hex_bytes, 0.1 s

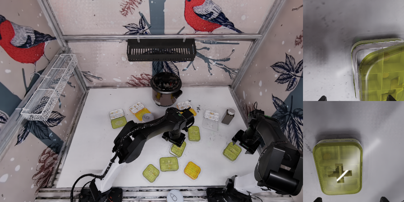R 465 788 344, 3 100 -3, 68 -4 -74, 59. L 116 818 389, 2 100 -1, 84 -2 -54, 60. Camera 872, 0 76 65, 100 1 0

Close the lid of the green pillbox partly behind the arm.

80080080080080080056980481283580D80380656A
